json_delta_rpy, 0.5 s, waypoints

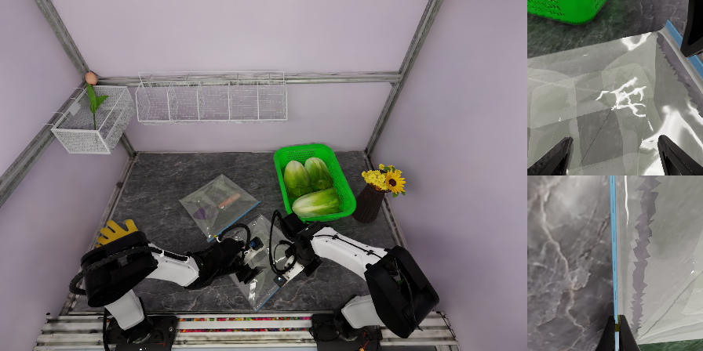R 178 -181 40, 4 4 -100, 74 67 6, 6. L 206 -37 33, 39 -68 -62, -87 -49 -1, 77. Camera -127 -65 894, 63 0 -77, -1 -100 -1

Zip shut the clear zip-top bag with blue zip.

{"right": {"position": {"x": 30.0, "y": -30.4, "z": 1.0}, "rotation": {"roll": 0.1, "pitch": -0.4, "yaw": 1.6}, "grip": 0.03}, "left": {"position": {"x": -4.5, "y": 4.8, "z": -6.6}, "rotation": {"roll": 1.5, "pitch": 1.5, "yaw": 0.0}, "grip": 0.85}}
